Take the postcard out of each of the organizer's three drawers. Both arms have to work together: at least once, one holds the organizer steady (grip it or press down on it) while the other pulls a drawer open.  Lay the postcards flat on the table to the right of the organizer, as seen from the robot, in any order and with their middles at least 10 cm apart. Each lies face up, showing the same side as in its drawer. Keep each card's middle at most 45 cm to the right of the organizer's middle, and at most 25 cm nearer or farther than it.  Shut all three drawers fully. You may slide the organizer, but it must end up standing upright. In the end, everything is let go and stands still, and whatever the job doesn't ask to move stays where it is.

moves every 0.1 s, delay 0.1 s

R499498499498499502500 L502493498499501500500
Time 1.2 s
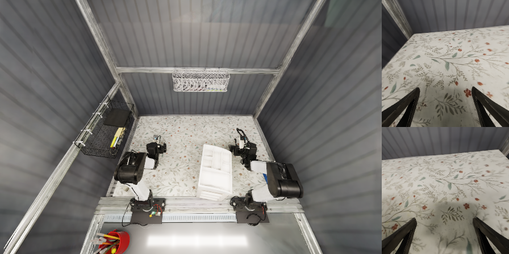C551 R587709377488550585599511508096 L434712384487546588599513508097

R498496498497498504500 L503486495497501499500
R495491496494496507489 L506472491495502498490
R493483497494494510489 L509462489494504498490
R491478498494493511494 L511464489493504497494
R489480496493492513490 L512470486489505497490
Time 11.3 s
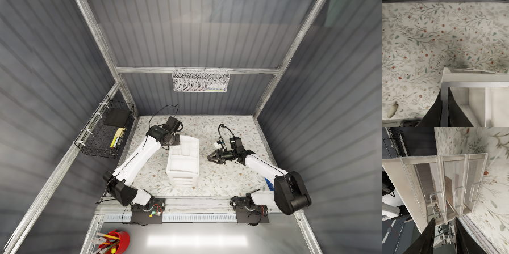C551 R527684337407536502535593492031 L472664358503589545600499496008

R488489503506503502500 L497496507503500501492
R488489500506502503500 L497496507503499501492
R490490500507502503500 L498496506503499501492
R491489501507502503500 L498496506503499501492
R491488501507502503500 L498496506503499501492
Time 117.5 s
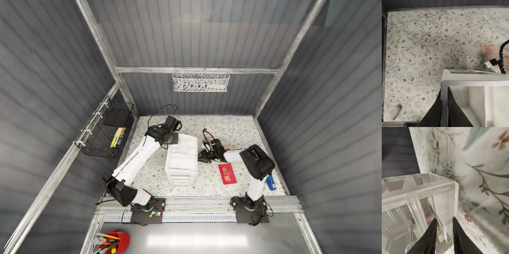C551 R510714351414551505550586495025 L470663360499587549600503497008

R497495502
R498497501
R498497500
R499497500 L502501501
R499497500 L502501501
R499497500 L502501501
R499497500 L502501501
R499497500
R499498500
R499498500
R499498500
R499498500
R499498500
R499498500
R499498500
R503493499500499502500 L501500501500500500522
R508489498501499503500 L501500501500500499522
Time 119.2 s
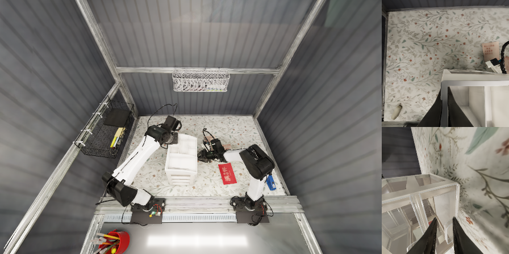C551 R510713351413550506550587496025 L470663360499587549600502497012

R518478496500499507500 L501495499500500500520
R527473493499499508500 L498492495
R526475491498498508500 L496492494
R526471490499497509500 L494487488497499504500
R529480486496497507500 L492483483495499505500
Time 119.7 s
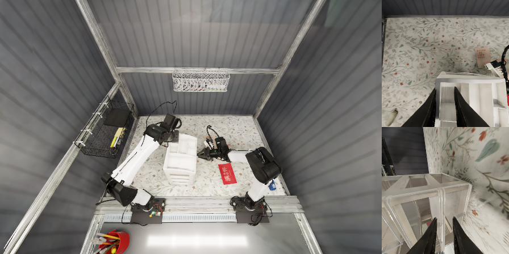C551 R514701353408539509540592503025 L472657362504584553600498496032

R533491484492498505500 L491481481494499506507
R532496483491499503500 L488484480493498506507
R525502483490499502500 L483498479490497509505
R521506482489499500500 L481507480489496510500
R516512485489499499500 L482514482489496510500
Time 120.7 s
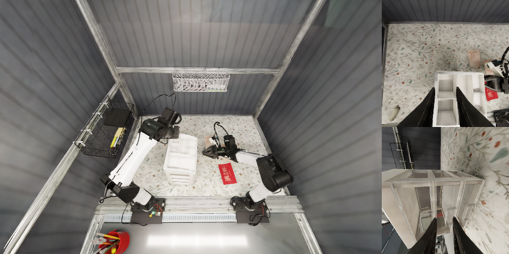C551 R522693351405530507530595505025 L474646360508584554600495494039

R510514491491501497500 L484512489493497508500
R506510492493500497500 L486509491495497507500
R503506494496500498500 L489506494496498505500
R502503496 L493504496498498503500
R501502498 L496503498
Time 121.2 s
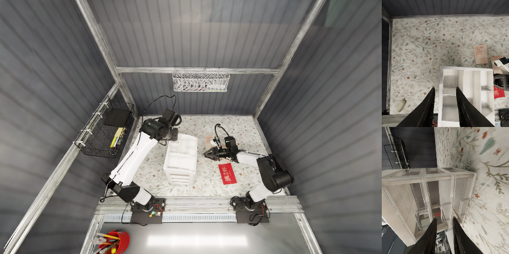C551 R524696348406533505533594498025 L471648357501587549600501496039

hold
hold
hold
hold
hold
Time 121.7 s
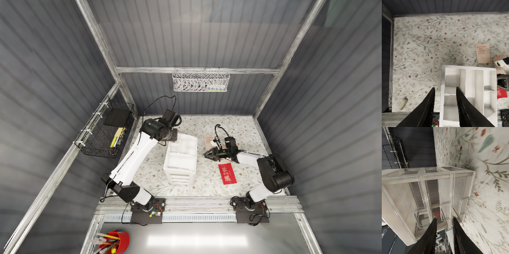C551 R524696348406533505533594497025 L471649357500587549600502496039

hold
L501498500
L501498500
L501498500
L501498500
L501498500
L501498500
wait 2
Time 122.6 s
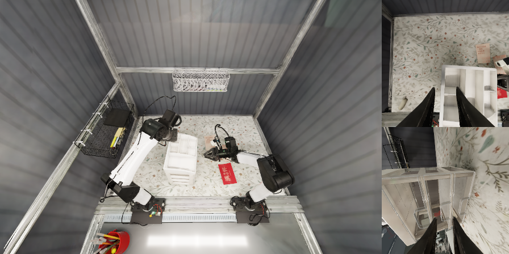C551 R524696348406533505533594498025 L471649357500587549600502497039

hold
hold
hold
hold
hold
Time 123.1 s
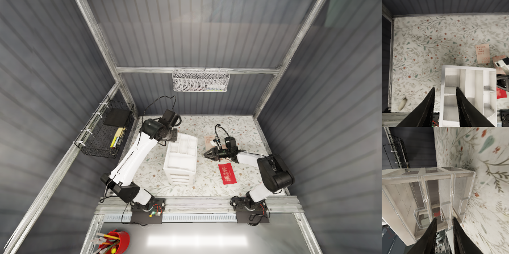C551 R524696348406533505533594498025 L471649357500587549600501497039

done
